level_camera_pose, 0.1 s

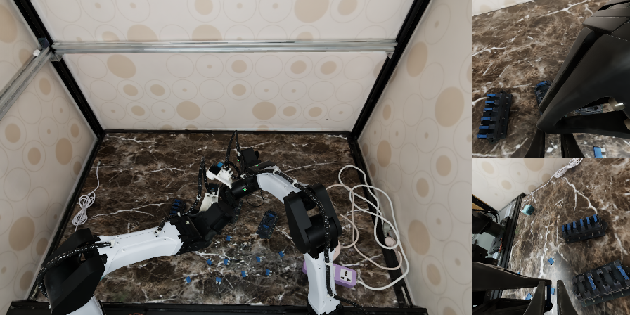R -88 802 441, -87 44 -23, 6 56 83, 13. L -93 812 418, 2 66 75, 98 15 -15, 16. Camera 929, -1 79 62, 100 1 0
R478700360413544477506556583013 L477703355502566575598515485016

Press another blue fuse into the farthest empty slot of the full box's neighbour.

R478700360413544476506556583002 L477703355501566575598515486009
